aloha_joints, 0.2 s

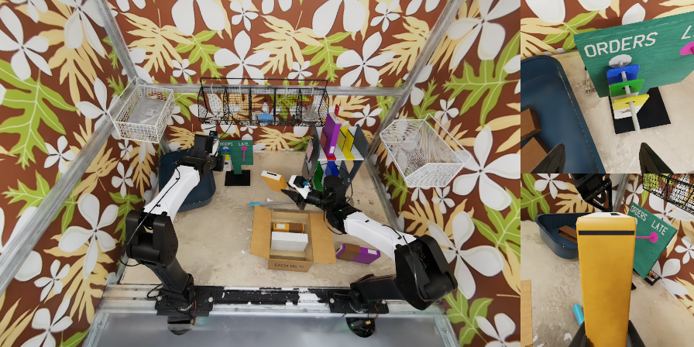R joints 23 80 42 23 -34 -25, 340 -52 220, 50 84 -22, 85 -44 28, 25. L joints -10 96 84 -29 -5 1, 477 235 225, 74 -4 -67, -13 -99 -8, 56. Camera -130 44 880, 63 0 -77, 1 -100 1
[-0.168, 1.672, 1.467, -0.512, -0.082, 0.022, 0.61, 0.408, 1.392, 0.735, 0.410, -0.600, -0.442, 0.27]

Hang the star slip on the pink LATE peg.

[-0.214, 1.715, 1.542, -0.593, -0.147, -0.097, 0.59, 0.407, 1.391, 0.731, 0.411, -0.598, -0.445, 0.00]
